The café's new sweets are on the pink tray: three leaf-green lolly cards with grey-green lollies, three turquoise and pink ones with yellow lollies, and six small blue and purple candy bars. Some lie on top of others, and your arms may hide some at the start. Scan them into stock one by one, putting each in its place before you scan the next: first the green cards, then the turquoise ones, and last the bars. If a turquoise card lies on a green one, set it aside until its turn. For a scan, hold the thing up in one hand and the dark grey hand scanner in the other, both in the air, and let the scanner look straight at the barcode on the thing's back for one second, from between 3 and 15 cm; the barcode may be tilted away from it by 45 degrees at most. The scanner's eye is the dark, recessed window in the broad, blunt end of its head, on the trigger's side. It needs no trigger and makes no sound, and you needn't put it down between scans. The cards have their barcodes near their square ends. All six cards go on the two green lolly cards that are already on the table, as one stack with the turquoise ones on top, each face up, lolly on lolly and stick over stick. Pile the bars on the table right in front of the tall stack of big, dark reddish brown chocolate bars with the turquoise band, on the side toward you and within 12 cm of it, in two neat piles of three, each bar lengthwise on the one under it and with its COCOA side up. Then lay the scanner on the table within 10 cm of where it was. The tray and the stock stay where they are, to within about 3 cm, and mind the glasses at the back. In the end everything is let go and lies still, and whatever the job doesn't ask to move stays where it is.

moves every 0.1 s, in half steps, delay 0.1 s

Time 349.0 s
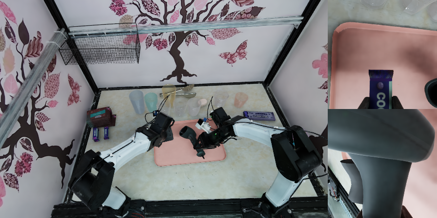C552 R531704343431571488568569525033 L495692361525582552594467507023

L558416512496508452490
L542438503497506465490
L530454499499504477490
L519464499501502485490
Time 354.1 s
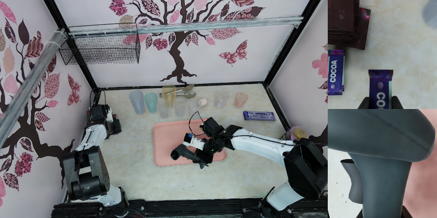C552 R527702329448585492532528591033 L425698372500585553597488519023

R508502477519474488490 L414526521503500518490
R510502481515480490490 L432522518504500516490
R509502479519474488490 L453518516503502514490
R508502476523468487490 L468518517502504512490
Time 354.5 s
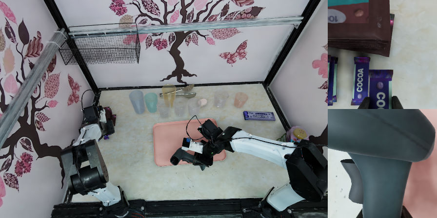C552 R526702326451587493521520596033 L415701374495584554598493520023

R507500469526460485490 L469522514502502510490
R507500469528458485490 L468524512501500508490
R508498471530456484490 L466526511501500508490
R509498473530456484490 L463528510501500508490
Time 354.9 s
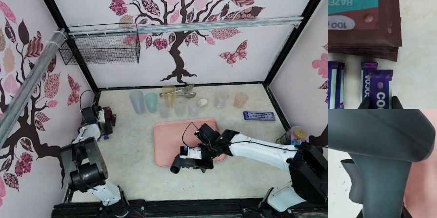C552 R525702321457590493500508600033 L412703375493584554598496520023

R509500473528456483490 L469534508500500506490
R510500477528456483490 L477536507500500506490
R511512483524464484490 L488532507
R509522490521470488490 L490530502
